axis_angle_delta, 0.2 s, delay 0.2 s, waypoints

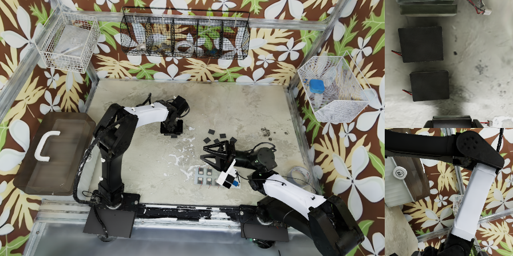R 135 -42 273, 0 99 16, 26 -16 95, 43. L 337 108 32, 14 -4 -99, 10 -99 5, 28. Camera -169 -16 926, 52 3 -85, 9 -100 2

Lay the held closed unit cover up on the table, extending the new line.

right position: 0.1 0.0 0.0; rotation: 0.76 0.09 0.65 0.1; gripper: 4.3
left position: -0.3 1.4 -1.2; rotation: 0.84 0.39 0.37 4.0; gripper: 1.5
